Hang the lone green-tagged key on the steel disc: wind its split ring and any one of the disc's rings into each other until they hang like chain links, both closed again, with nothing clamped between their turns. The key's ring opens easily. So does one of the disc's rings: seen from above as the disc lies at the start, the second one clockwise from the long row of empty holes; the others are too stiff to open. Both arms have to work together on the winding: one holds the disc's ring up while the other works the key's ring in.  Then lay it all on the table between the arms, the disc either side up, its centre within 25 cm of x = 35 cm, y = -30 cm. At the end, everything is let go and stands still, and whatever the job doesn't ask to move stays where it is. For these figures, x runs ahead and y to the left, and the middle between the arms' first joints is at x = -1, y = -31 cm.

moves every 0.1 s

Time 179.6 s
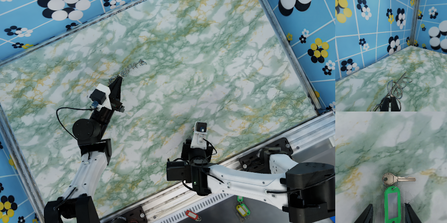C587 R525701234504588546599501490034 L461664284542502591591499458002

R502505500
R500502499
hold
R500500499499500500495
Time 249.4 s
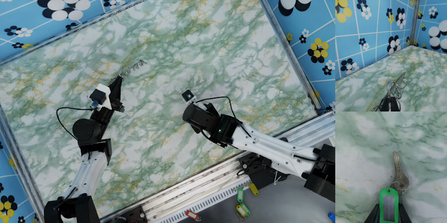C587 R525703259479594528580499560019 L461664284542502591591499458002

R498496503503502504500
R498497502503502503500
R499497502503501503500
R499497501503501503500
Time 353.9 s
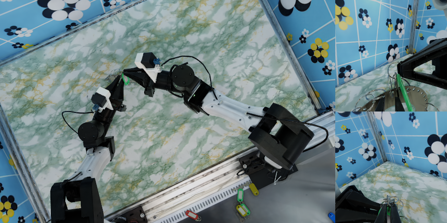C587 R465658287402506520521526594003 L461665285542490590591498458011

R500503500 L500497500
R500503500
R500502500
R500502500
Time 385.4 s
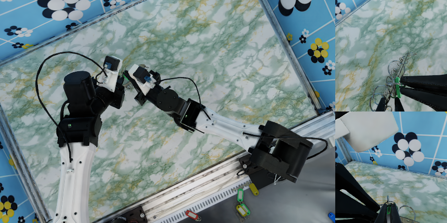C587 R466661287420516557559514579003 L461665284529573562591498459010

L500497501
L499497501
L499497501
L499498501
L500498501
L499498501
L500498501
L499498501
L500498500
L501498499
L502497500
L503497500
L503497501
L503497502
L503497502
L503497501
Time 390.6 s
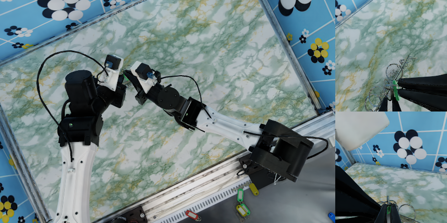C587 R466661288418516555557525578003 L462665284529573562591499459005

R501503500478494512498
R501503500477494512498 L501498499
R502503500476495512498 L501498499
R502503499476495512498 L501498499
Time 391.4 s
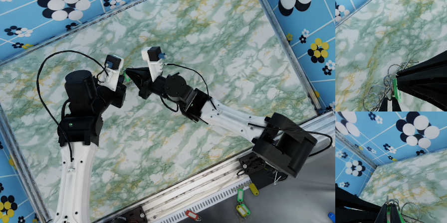C587 R467661289411517542541567562003 L462665284530572562591498458005

R500505499483498509498
R500505499489498506498 L498499500
R499504500494499504498 L497499500
R500504501497499503498 L497500500
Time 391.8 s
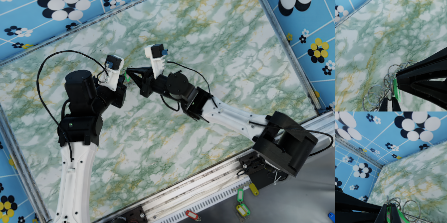C587 R467661289409516539537576554003 L463665284531572562591497458005

R500504501 L497500500
R500504501 L498500500
R499504501 L498500500
R499504501 L498500500
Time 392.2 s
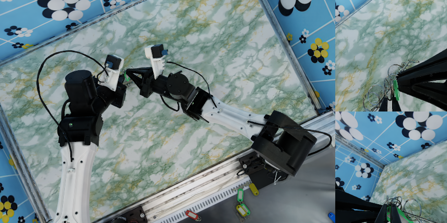C587 R467662289409515538535577554003 L462665284530572562591498458005

R500503501 L498499499
R500503500
R501503500
R501503500
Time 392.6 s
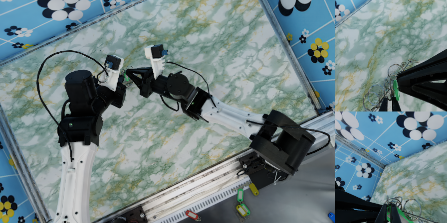C587 R466662288409514538534577554003 L462665284530573562591498458005

R501503501
R500502501
R500502501
R500502501
R500502501
R500502501
R500502500
R500502500
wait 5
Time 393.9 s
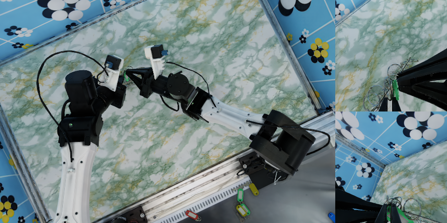C587 R466662288408514537534577554003 L462665284530573562591498459005

hold
hold
hold
hold
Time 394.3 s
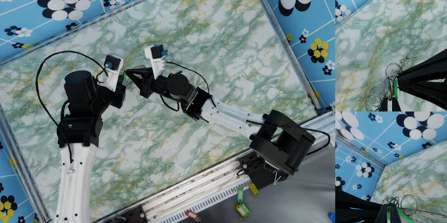C587 R466662288408514537534577554003 L462664284529573562591499459005

L501502501
L501502501
L501502501
L501501501
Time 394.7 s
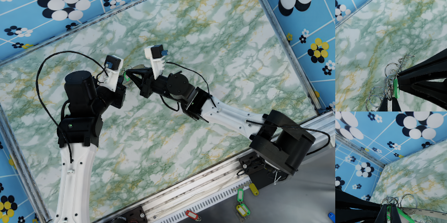C587 R466662288408515537534577554003 L462664284529573562591499459005

hold
hold
hold
hold
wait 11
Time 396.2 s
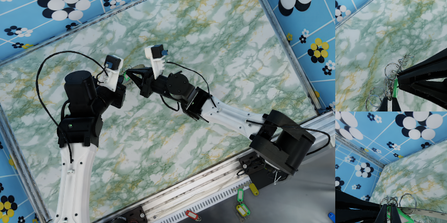C587 R467662289409515538535577554003 L462664284529572562591499459005

hold
hold
hold
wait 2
R500500501495495500498 L501502500501494499496
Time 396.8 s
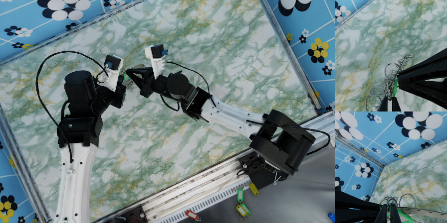C587 R467663289409515538535577554003 L462664284529572563591499459004

R500500503489491501498 L501503500502488499496
R499500503484488502498 L501503499505484500496
R497498501481487503498 L500498498507481501496
R496495498480488504498 L498493498509482501496
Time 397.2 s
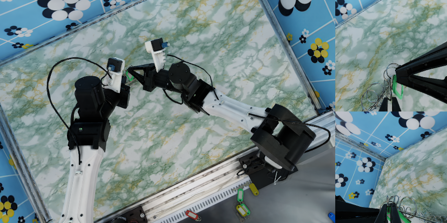C587 R467665291406520527531583546003 L463667284523569569595499469004

R495493496479491504498 L497493499510484501496
R496494496479494503498 L497493500512488501496
R496494496479497503498 L497494500513490501496
R497495497478499502498 L497494500516491502496
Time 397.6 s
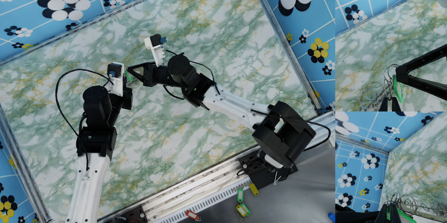C587 R467665291405523519528591530003 L463668284517561577598501478004

R497496498478500502498 L497495500518491502496
R498496499478501502498 L498494501520492502496
R498495500479502502498 L498493502521492502496
R498493500479502502498 L497491503522493501496
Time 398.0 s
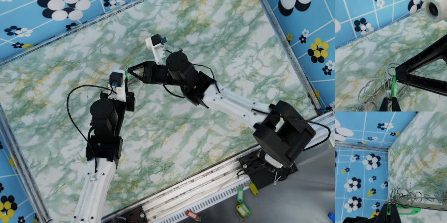C587 R467667290405527516529595511003 L464670284512547588598505483004

R498494500480502502498 L497492502521493501496
R498494500480503502498 L497492503521493501496
R499495501480503502498 L497493505522493501496
R499496501480503501498 L498495506522493501496
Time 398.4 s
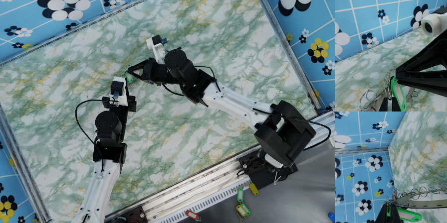C587 R467667290406530514529595493003 L463669284509529595599509488004

R499497500480503501498 L498496504522493501496
R498496499485502501498 L497495503517493500496
R498495499490501501498 L497495501511494500496
R498494499494500502498 L497494500506495500496
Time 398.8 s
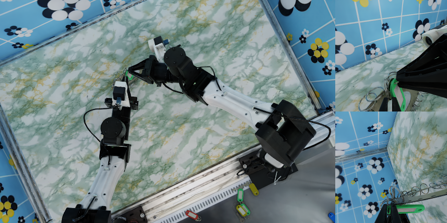C587 R467667291406532513529594480003 L464669285507516598599510492004

R498494499496500502498 L496495500504496500496
R498495499497500501498 L497497500503496500496
R498495499 L497498499503496500496
R499495500 L497499499502497500496
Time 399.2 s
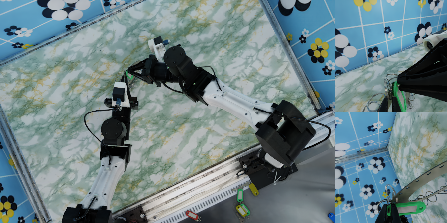C587 R467667291406532512529593478003 L463668285505513599599511494004

R499497500 L498501499
R500498500 L498502500
R500498500 L499503500
L499503500
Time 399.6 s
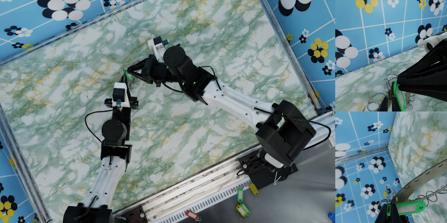C587 R467666290406532511528593477003 L463668285504512599599511495004

L499503500
R500498501 L499503500
L499502500
R500498501 L499502500
R500498500 L499502500
R500498500 L499502500
L499502500
R500500500 L499504500
R500502500 L499506500
R500504500 L499508500
R500506500 L499508500
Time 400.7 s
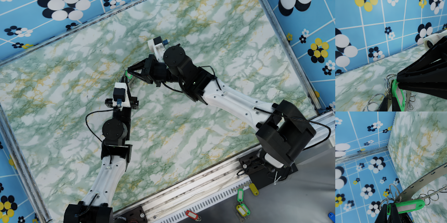C587 R467666290406532511529593477003 L463669286504512599599511494004

R500506500 L499506499499500500514
R500506500 L499504499499499500506
R500506500 L499504499
R500506500 L499505499
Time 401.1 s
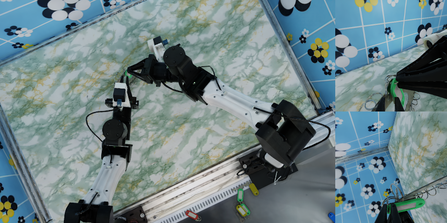C587 R467666291406531512528593477003 L463669286504512599599511495010

R500506499 L499505499
R501506499 L499505499
R501506499 L499505499
R502505499 L500505499
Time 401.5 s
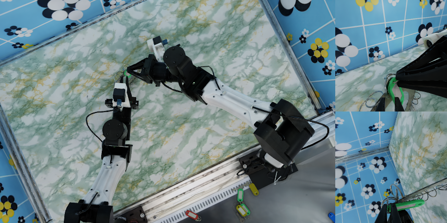C587 R466667291405530512527594478003 L463669285504512599599511495010

R502505498 L500504500
R501503499507498499498 L500502498495500500500
R500501500514497498498 L500500496491501500500
R499498500521496498498 L500497495488501499500
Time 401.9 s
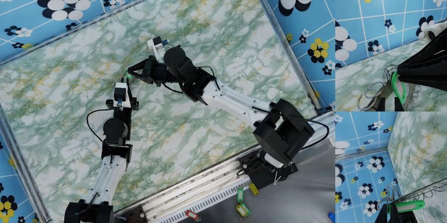C587 R467668291406531512529594484003 L463674285503519598599510495010

R499497501524496498498 L500488495488500499500
R500496502526496498498 L499480496489500498500
R499495501527496498498 L500478498489501498500
R498493500528496498498 L499481498488501498500
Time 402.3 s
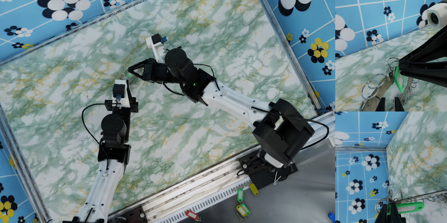C587 R467668291406530514531595507003 L463672283503532595599509494010

R497492500529496498498 L499484497487501498500
R497491499529496498498 L499485497486501498500
R498491499529496498498 L500484496486501498500
R498490499529496498498 L500483496486501498500
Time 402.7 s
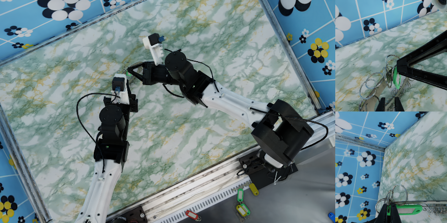C587 R467668291406528517532589532003 L463672283503546589600507493010

R498489500529496498498 L500482495486501498500
R498488499529496498498 L499482495486501497500
R498487499529496498498 L499482494487501497500
R498486499529496499498 L498483494487500497500
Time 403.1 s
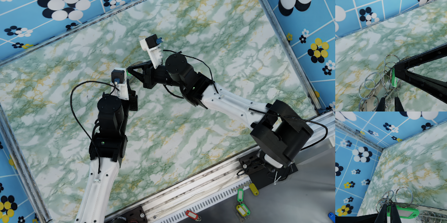C587 R467668291405526520533577555003 L464670283504558582600504492010

R498485498529496499498 L497485494486500497500
R498484498529496499498 L496487496485500498500
R497484498529496499498 L496491497484500498500
R497483497529496500498 L496500495486500498500
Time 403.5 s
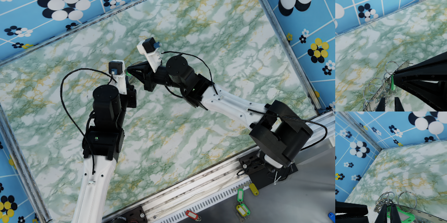C587 R466667291405523521531560574003 L464664284505566575600502492010

R497482497529496500498 L496506493487500498500
R498482497529496500498 L495506492491500498500
R497482496529496500498 L495500496495500498500
R498482496529496500498 L496495498
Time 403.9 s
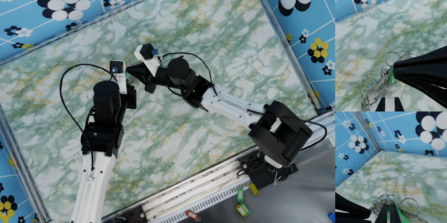C587 R466666291404520522528539588003 L464668282505572569600501492010

R498481495529496500498 L496493500
R498483496522497500498 L497492501
R498484497515498501498 L497492501
R498484497509499502498 L498494501
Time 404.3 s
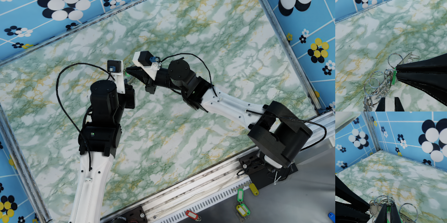C587 R466665290404518522526522594003 L463667282506573569600500492010

R498485497505500502498 L500496500
R498486497503500502498 L500497500
R498486498503500502498 L500498500
R499486498502500502498 L500498500
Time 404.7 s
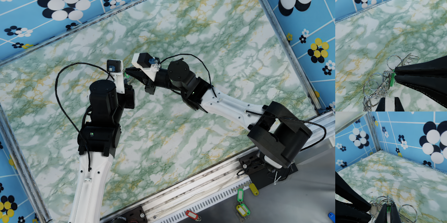C587 R466665289404517522525519595003 L463666282506573568600499491010

R500486500502500503498 L500498500
R500487500 L500498500
R500487500
R500489500 L500498500
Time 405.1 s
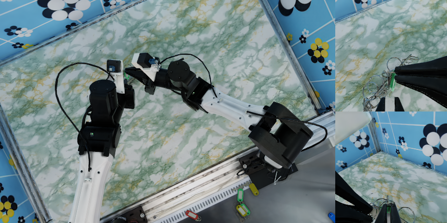C587 R466663289404516522525519595003 L463666282506573568600499491010

R500492500 L500498500
R500494500
R500496500
R500496500
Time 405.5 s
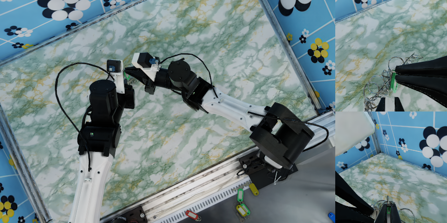C587 R466662289404515522525518595003 L463666282506573568600499491010

R500497500
R500498500
hold
hold
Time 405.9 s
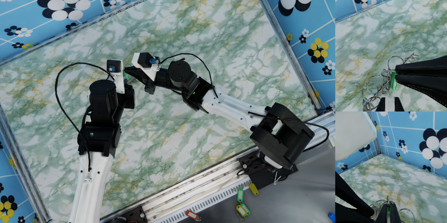C587 R466661289404514522525518595003 L463666282506573568600499491010

hold
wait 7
L499498502507500500500
L499497504514500499500
L499497504520500499500
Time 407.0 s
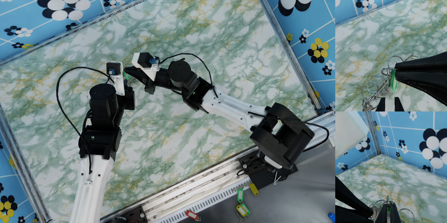C587 R466661289404514522525518595003 L463667281507568573600499491010

L498495508523500498500
L498491512526500498500
L497487515528500498500
L498485513522500498500
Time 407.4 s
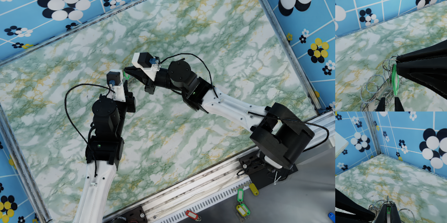C587 R466661289404514522525518595003 L463669282507553584600500492010

L498483511516500499500
L499484509510500499500
L499493504505500499500
hold
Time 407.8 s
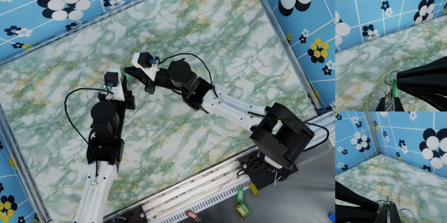C587 R466661289404514522525518595003 L463664285508544590600500492010

hold
L499503499
L499504499
L500504499
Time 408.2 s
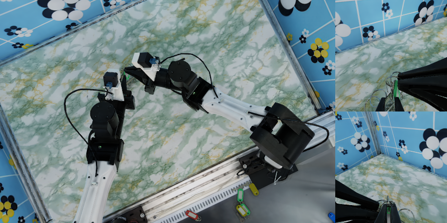C587 R466661289404514522525518595003 L463664285508543590600499492010

L500502499
L500502499
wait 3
R500502500 L500504499
R500504500 L501507497
R500507500 L501510497
R500508500 L501510499
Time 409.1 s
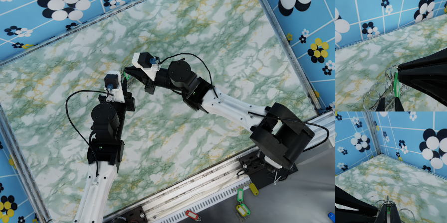C587 R466661289404514522525518595003 L463667283508544589600499492010

R500509500 L501505501
R502511500 L501505503
R504513500 L502508504
R504515500 L502509504
